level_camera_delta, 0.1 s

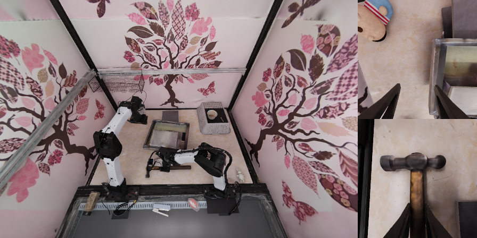R -141 878 289, -50 87 -2, -3 1 100, 28. L -291 718 572, 4 96 26, 99 0 -15, 68. Camera 899, -1 76 65, 100 1 0

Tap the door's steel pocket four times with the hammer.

R504503499499500497472 L500500500500500500501
